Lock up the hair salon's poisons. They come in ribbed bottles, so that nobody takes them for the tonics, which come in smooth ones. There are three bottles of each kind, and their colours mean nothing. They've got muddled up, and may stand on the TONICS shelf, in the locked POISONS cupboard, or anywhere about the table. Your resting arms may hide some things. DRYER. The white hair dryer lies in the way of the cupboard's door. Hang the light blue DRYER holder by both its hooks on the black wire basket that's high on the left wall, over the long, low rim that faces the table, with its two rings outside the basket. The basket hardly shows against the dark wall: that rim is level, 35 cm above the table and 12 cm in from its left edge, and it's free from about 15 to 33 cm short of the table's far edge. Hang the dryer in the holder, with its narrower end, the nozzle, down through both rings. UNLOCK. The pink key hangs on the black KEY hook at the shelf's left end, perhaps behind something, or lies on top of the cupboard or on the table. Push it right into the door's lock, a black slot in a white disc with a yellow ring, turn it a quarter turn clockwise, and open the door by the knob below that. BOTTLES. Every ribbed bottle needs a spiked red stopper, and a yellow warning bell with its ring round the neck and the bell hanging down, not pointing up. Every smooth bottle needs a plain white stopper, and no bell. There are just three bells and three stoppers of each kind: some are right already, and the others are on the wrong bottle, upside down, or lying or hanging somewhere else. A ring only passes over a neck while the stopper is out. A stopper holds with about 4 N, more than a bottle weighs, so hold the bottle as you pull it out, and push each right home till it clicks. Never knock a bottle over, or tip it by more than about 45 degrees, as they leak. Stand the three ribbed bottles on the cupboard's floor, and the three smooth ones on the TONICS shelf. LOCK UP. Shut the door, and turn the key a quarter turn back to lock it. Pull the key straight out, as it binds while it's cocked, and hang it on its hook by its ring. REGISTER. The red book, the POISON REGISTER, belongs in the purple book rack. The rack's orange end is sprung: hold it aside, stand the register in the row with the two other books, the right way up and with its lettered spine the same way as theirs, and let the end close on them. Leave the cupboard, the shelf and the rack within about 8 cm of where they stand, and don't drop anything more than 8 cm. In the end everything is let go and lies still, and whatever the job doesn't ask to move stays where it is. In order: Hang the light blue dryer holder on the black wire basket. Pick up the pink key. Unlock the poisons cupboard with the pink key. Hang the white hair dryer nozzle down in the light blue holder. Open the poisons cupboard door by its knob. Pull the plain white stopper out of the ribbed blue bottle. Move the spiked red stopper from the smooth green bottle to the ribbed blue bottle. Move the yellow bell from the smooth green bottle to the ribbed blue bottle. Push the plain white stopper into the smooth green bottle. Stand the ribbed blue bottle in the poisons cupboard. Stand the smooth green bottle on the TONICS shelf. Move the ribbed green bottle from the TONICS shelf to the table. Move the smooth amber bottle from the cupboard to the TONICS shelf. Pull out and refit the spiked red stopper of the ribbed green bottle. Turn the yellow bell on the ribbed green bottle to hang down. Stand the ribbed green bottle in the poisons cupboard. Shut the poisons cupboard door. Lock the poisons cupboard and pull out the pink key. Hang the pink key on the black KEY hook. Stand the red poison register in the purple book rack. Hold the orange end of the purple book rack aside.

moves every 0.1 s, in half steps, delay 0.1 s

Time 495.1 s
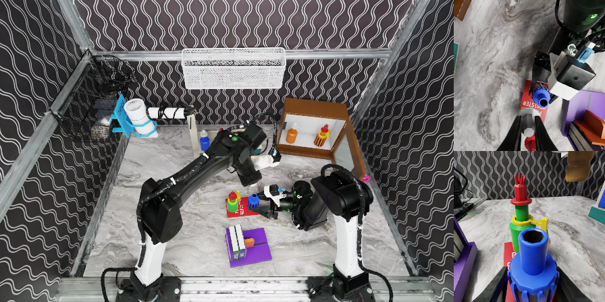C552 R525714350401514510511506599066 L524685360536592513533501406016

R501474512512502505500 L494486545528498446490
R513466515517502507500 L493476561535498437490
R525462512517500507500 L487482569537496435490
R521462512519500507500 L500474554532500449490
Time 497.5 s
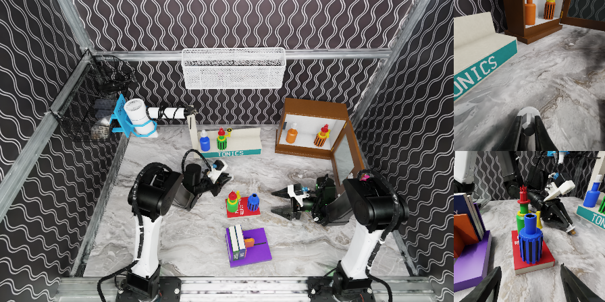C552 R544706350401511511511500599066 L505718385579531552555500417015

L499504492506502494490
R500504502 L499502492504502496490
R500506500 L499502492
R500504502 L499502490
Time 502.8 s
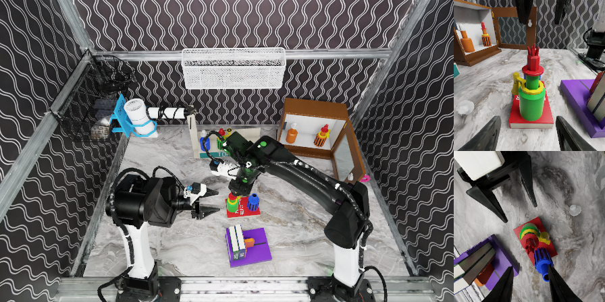C552 R510683349476597509536500593039 L495706350599510510510499401064

hold
hold
hold
hold
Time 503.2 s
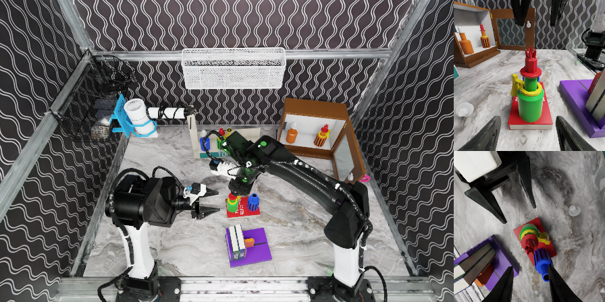C552 R510683349476596510536500593039 L495706350599510509510499400064

L524510500
L544516500
L554522502
L549526508
L538518519500490500500
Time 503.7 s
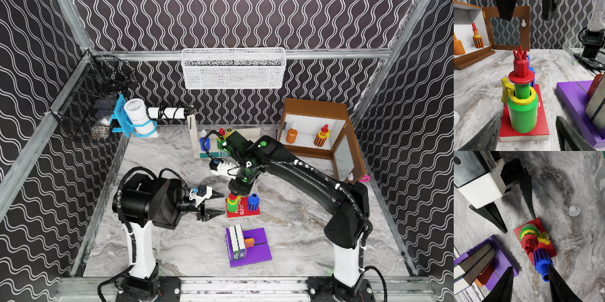C552 R510683349476596510536500593039 L502708347599510506506498400064

L530510526504490500500
L526508524504490500500
L524510522502492500500
L522512518500492500500
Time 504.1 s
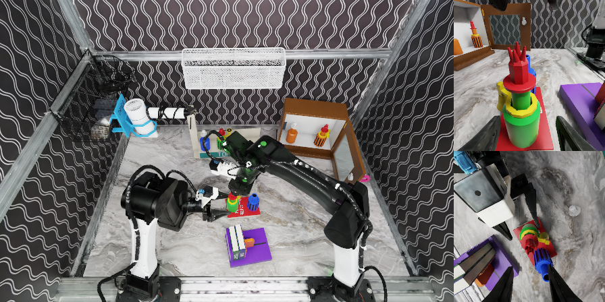C552 R510683349476596510536500593039 L506709348599510507507500400064

L521514516498494500500
L521512516498494500500
L517512517498494500500
L513510515500494500500
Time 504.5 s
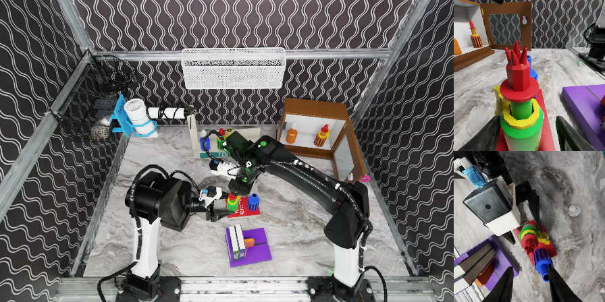C552 R510683349476596510536500593039 L508709349599510508508500400064

L507510513500494500500
L505510514
L505510512
L505510512
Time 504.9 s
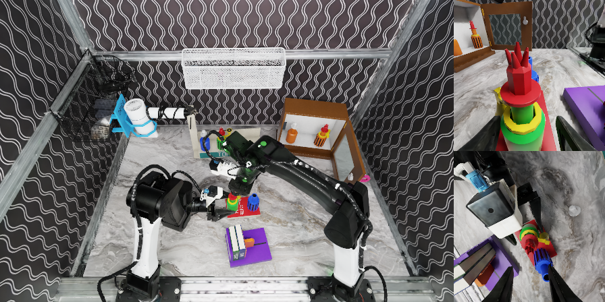C552 R510683349476596510536500593039 L509709349599510509509501400064

L505508510
L502504506
L500500504
hold
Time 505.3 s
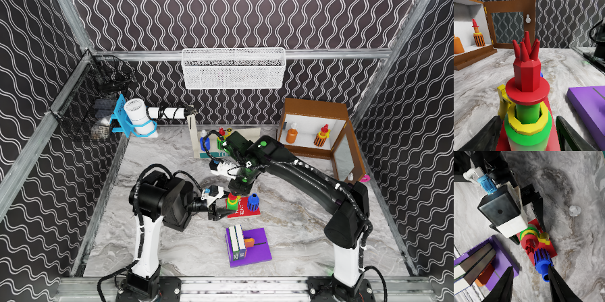C552 R510683349475596509536500593039 L509711350599510510510500401064

hold
L500502500498500500471
L500502500498500500471
L500502500500500500485
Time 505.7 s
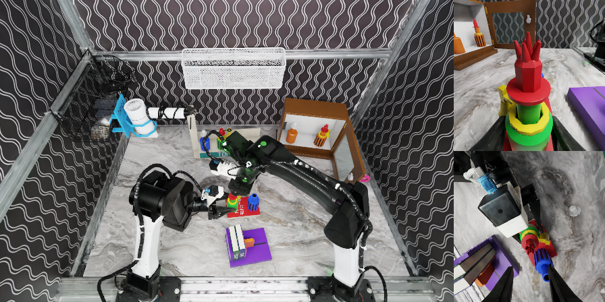C552 R510683349475596509536500593039 L509710351599510510510500401044

L500500500500500500492
L500502500500500500492
L500500500500500500492
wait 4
R494520500 L500504498498500500490
R490534501 L500508498496500502490
R488546499 L500510498
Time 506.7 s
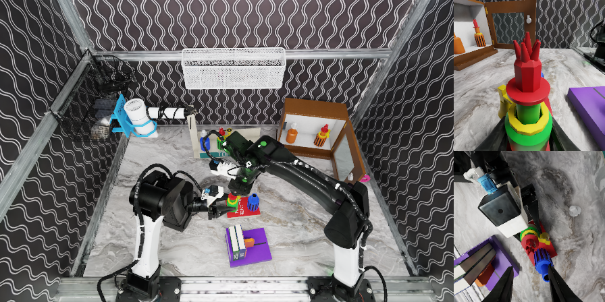C552 R510683349475596510536500593039 L509710351599510510511500401044

R486550499 L500512498
R484542499 L500510498494500502490
R484534501 L500510498494500502490
R488530501 L500510498494500502490
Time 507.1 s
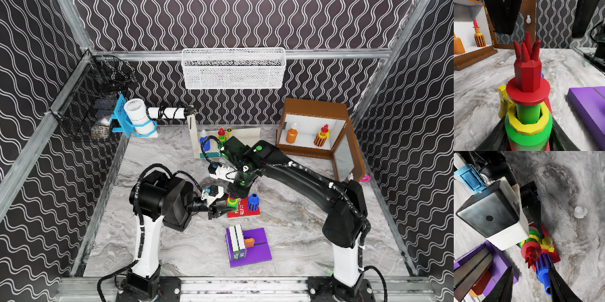C552 R508690350476597509536500593039 L509710351599510510510500401044

R490528501 L500512498494500502490
R492530499 L500510498494500502490
R492530497 L500510498494500502490
R494528496 L500510498
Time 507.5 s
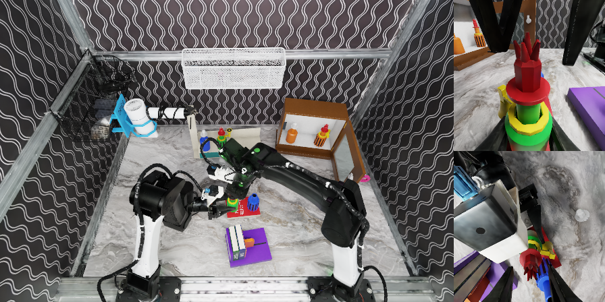C552 R507692350475596509536500593039 L509710351599510510510500401044

R496522496 L500510498
R498516496 L500510498
R498514496 L500510498
R500514494 L500510498
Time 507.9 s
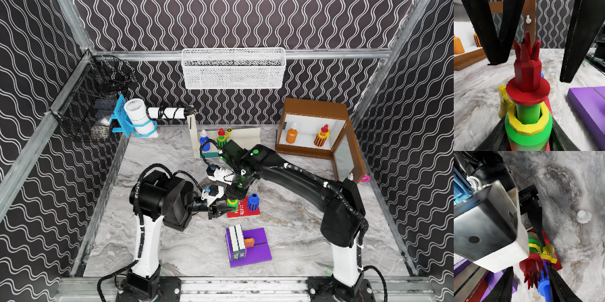C552 R507693351475596510536500593039 L509710351599510510510500400044

R500514494 L500510496
R500512494 L500510496
R500504498 L500510496
L500510496
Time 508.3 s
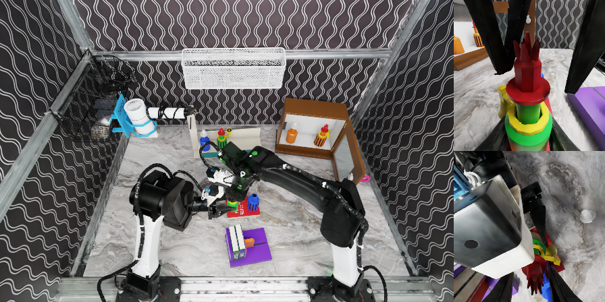C552 R507695350475597509536501593039 L510710351599510510510500400044

L500510496
L500510496
L500510496
R502502504500500498492 L500510496
R502502506500500498492 L500510496
R502502506502500498466 L500510496
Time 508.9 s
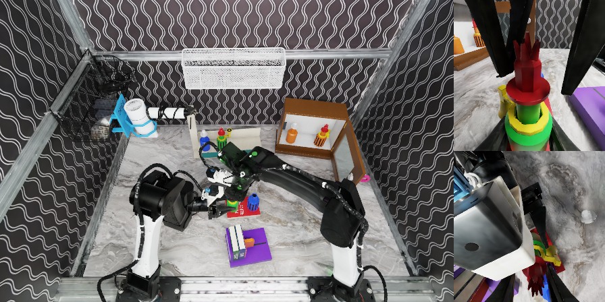C552 R507695350476597509536501593032 L510710351599510510510500400044

R502500506502500500469 L500510496
R500496504500500500485 L500510496
R500496504500500500485 L500510496
R500496504500500500485 L500510496
R500496504 L500510496
R500496504 L500510496
R500496502 L500510496
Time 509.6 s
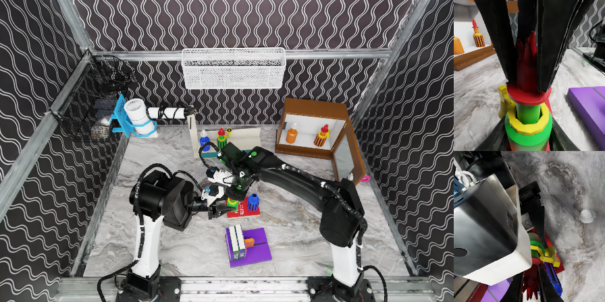C552 R507695350476597509536500593017 L510710351599510510510500400044

L500510496
L500510496
L500510496
L500510496
L500510496
L500510496
L500510496
R498492500 L500510496
R498486500 L500510496
R498480500 L500510496
R500474500 L500510496
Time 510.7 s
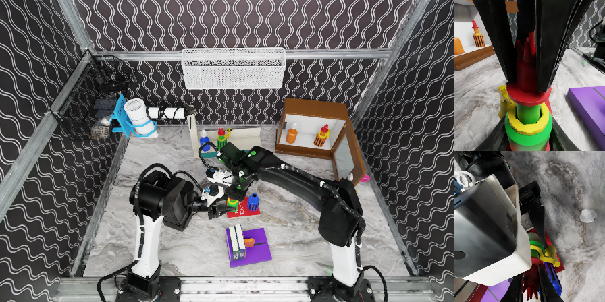C552 R507695350478597508537501593017 L510710351599510509510500400044

R498472500 L498510496
R498470500 L498510498
R500472500 L498510498
R500474500 L498510498
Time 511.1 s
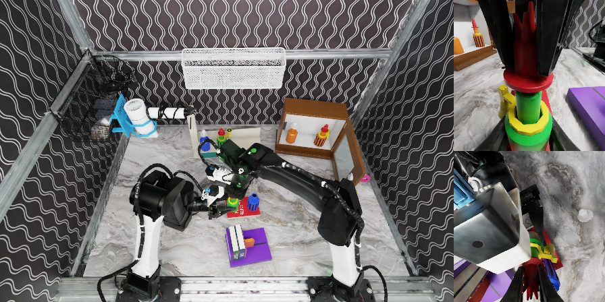C552 R507692350477597509536500593017 L510710351599510509509500400044

R500476500 L498510498
R504482498 L498510498
R506484496 L498510498
R506484494 L498510498
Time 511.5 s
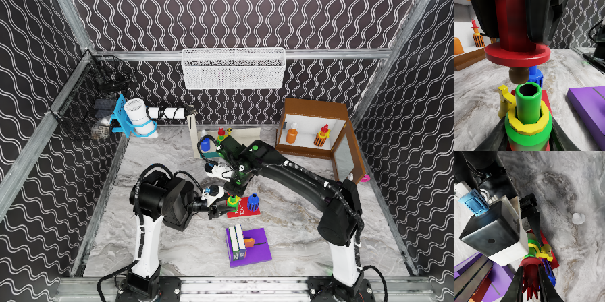C552 R506688351475596510537500593017 L510710351599510509509500400044

R504482496 L498510498
R504484496 L498510498
R504490496 L498510496
R506500494 L498510498
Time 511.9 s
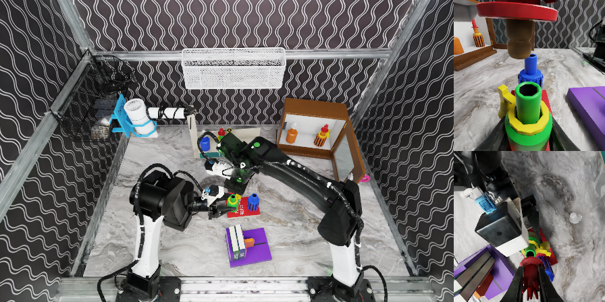C552 R506684351475596511537499593017 L510710351599510509509500400044

R506506496 L498510498
R506508496 L498510498
R504508498 L498510498
R502508498 L498510498
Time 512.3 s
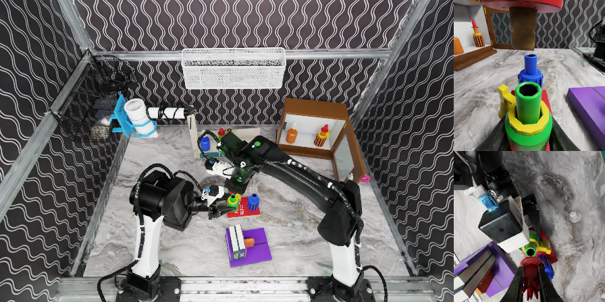C552 R506684350475596510537500593017 L510710351599510509509500400044

R502506498 L498510498
R502506498 L498510496
R502506498 L498510498
R502504500 L498510498
L498510498
L498510498
L498510498
L498510498
L498510498
L498510498
L498510498
L498510498
L498510498
R530498498498498502490 L498510498
R558492497498496504490 L498510498
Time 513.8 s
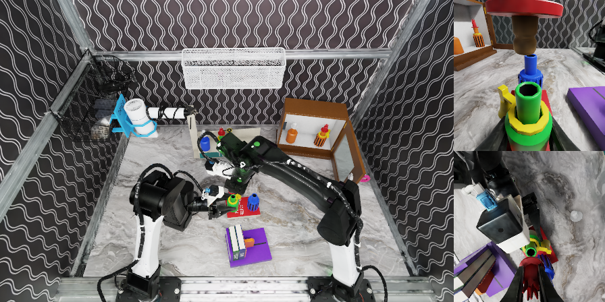C552 R507686350477597509536500593016 L510710351599510509509500400044

R580480498499494508490 L498510498
R585452507508492519490 L498506498496500500516
R579444506512490525490 L500502500498500500516
R575452504512488525490 L500496500502500500511
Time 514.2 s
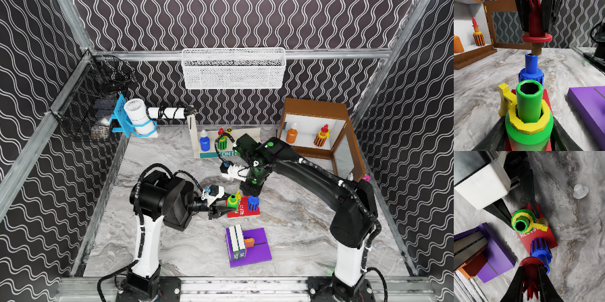C552 R525687350476597505537504593016 L509714350599512510511495401058

R570468502512486525490 L500478504510500497500
R568480503512486525490 L500472506514500495500
R570484502512486527490 L499468508516500495500
R538476503514486523490 L498466506515502493500
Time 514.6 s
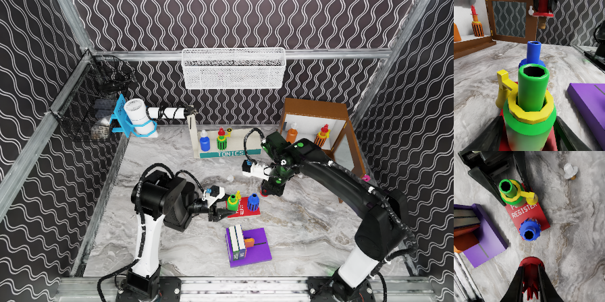C552 R539688350470595504536507593016 L509715350599514510511493401058

R536476501516486525490 L491466507515502493500
R542482499518488527490 L480462506517500493500
R559488491516488529490 L474462504517502493500
R544480498516492523490 L476462502517502493500
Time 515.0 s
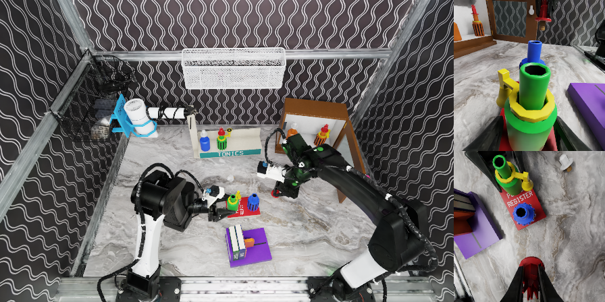C552 R549690349463593506534508594016 L508715351598514511512492401058

R536480493520488524490 L476460500517504493500
R537486485522488524490 L476458496518504495500
R556492475522490526490 L470456496518504495500
R539482487520492522490 L478454498519504492500
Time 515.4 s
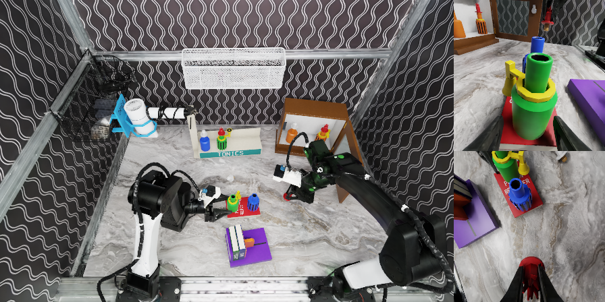C552 R559692346455589510534506594016 L504715351598514512513491401058

R508476497517488517490 L472452498519506492500
R486474503515488513490 L463454495519506492500
R484478501511490511490 L439444493518504497500
R486480501509494509490 L423436488518502499500
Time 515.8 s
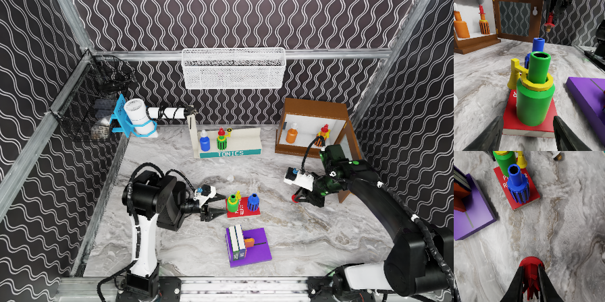C552 R562691346451586514532503595016 L499714351598514513515491401058

R488482501509494507490 L433438485516504499500
R492484501508496505490 L455452484509494507500
R494486498506498504490 L472468482497486514500
R496492498 L485468491490476523494
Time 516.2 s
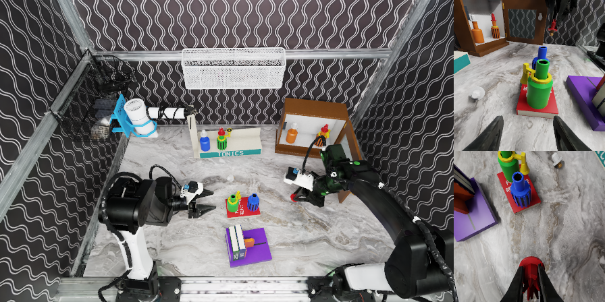C552 R561689346449584515530501595016 L490707350597518519520493402058

L489464509490470527494
L496466520484466531494
L502468526480466532500
L509462537479464534500
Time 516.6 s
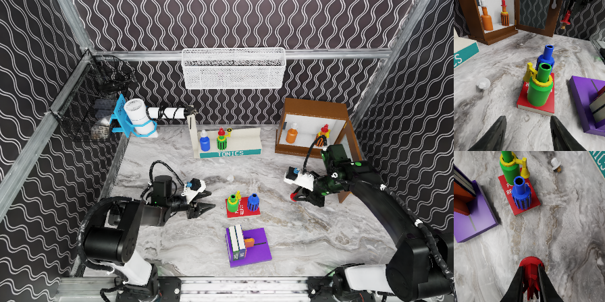C552 R561689346448584516530500596016 L490703351589535529535489407050

L511456543479464534500
L515454543479464534495
L515456541477464534495
L517456537477464536495
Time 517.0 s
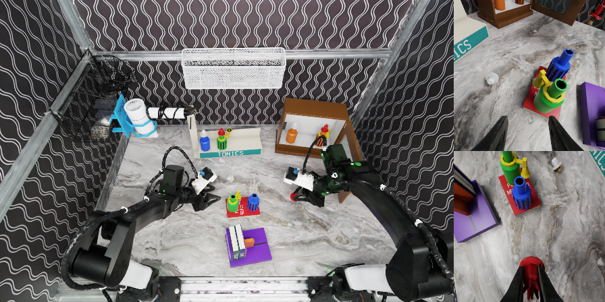C552 R561689346448584516529500596016 L495699356576556534549485414046

L519454533477466536500
L520460528477466536500
L520472524473468536500
L519480517471468538495
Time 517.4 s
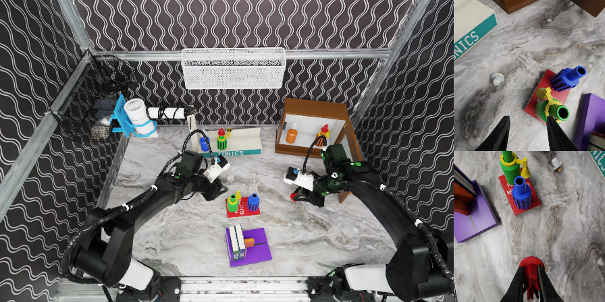C552 R561689346448584516529501596016 L501694360559574533562486423043

L519480513473470538495
L520478504475472538495
L520480498475472538500
L515486493477474536500
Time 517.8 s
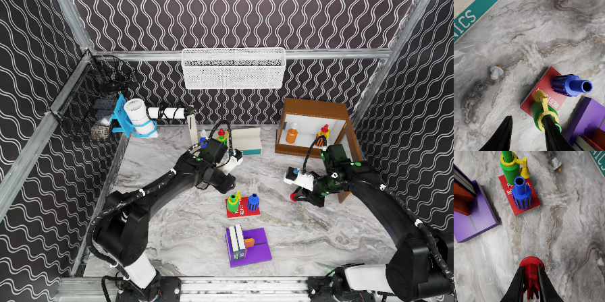C552 R561689346448584516530501596016 L507692361537589525572490431036

L509488489481476534500
L503490488484480527500
L499486490488482521500
L501486492491486517500
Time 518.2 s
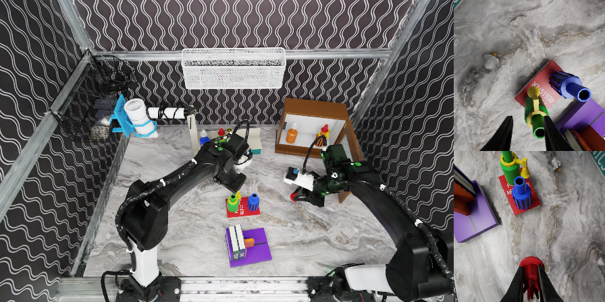C552 R561689346448584516530501595016 L510694358519597516577495437036

L504484494495486514500
L510484495495488512500
L512484495495488512500
L510484501498490506500
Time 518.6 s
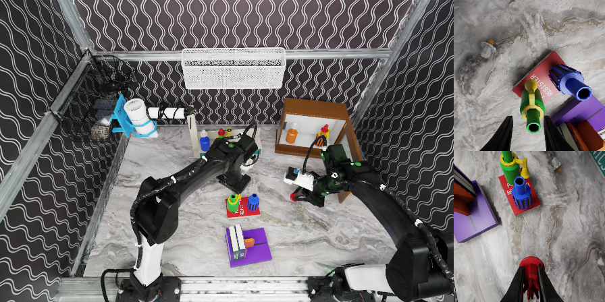C552 R561689346448584516530501595016 L511694356508599510580500440036

L504484504502492502500
L500482506506494498500
L503480512507494493500
L507480515507496491500
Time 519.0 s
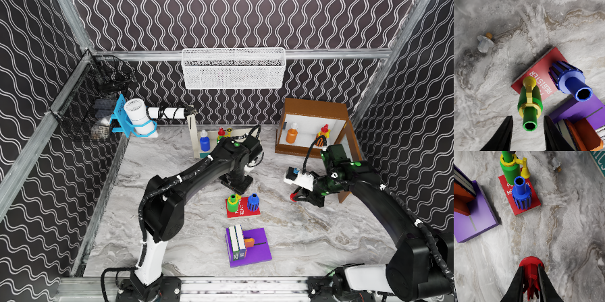C552 R561689346448584515530501595016 L511694355504600508581502441036

L509480515507496491500
L507480513507496491500
L507480511507496493500
L505484510506498494500
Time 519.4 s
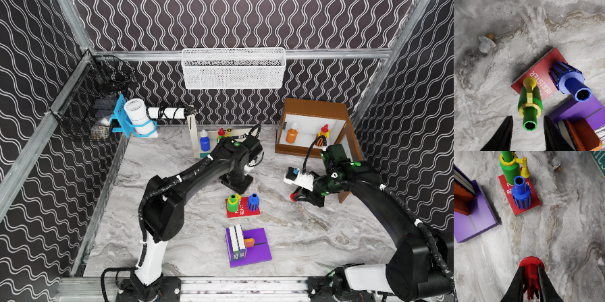C552 R561689346448584515530501595016 L511694355504600509581502442036

L505484508506500494500
L504486506506500496500
L504486504
L502488502
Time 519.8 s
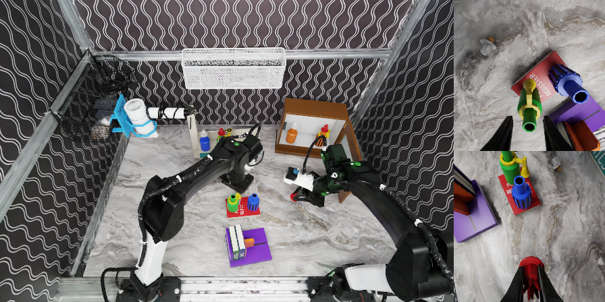C552 R561689346448584515530501595016 L512693356506599511582501442036

L500492502
hold
hold
hold
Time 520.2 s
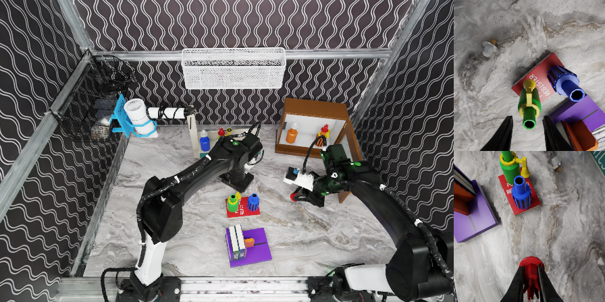C552 R561689346448584515530501595016 L512692356507599512582501442036

hold
L502522504
L507536507500498500500
L507544507
L502552504
L502554504496498504500
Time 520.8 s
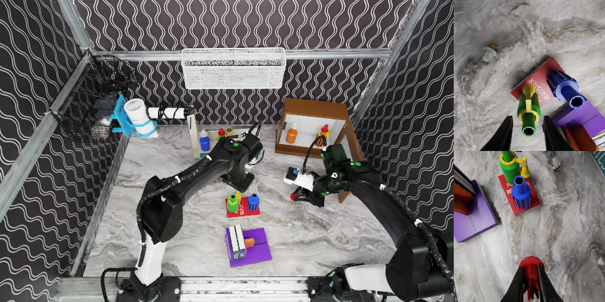C552 R561689346448584515530501595016 L514694358509599514582501443036

L500556504494498504500
L500556502494498504500
L498558500493498507500
L498562496491498507500
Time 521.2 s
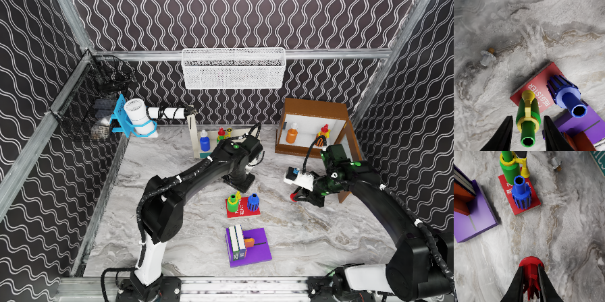C552 R561689346448584515530501595016 L514696358510598515582500443036

L498562496491498507500
L496566494491498509500
L496562494491498509500
L494556494491498509500
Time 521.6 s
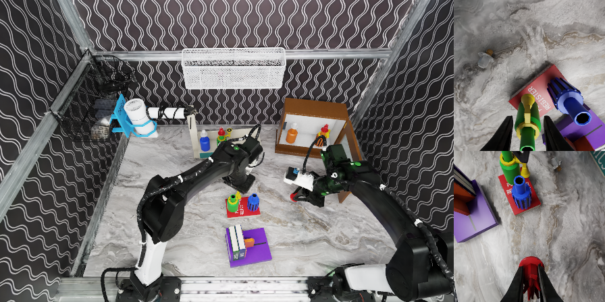C552 R561689346448584515530501595016 L515698359511598516582500443036

L494550494491500509500
L491550493491500509500
L491550491491500509500
L491550491489500509500
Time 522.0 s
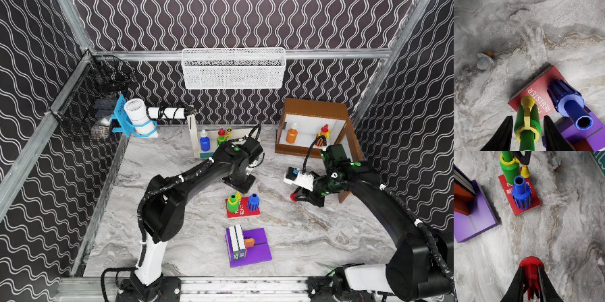C552 R561689346448584515530501595016 L515699359511598516582500443036

L493542493491500509500
L496524494494500504500
L496508496
hold
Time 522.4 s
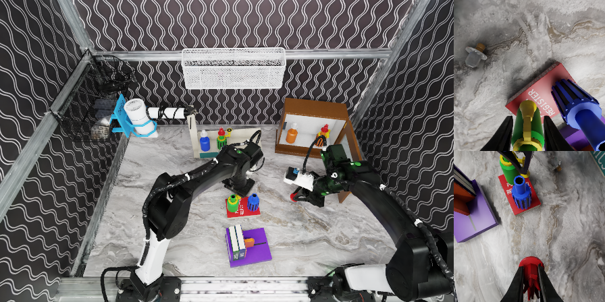C552 R561689346448584515530501595016 L514705358506599511582501443036

L502494500
L502492500
L500492500
L500492500
L502494500
L502494500
L500494500
L500494500
L500494500
L500494500
L500494500
L500494502
L500494500
L500496500
hold
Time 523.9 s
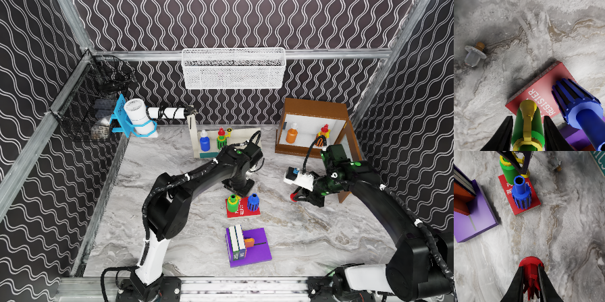C552 R561689346448584515530501595016 L514705358507599512582501443036

hold
L500502500500500502464
L500502500500500502464
L500502500500500502487
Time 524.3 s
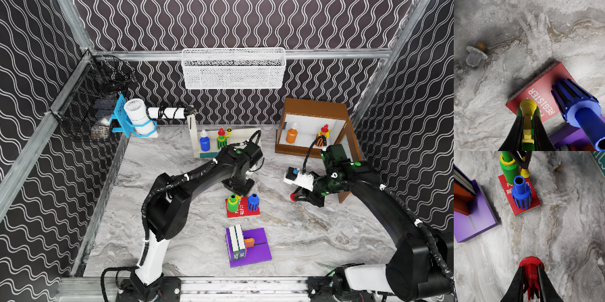C552 R561689346448584515530501595016 L514704358507599512582501443007

L500500500500500500494
L500500500500500500494
L500502500500500500494
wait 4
L500492500
L500482500
L500466500
L500450500
L502438502
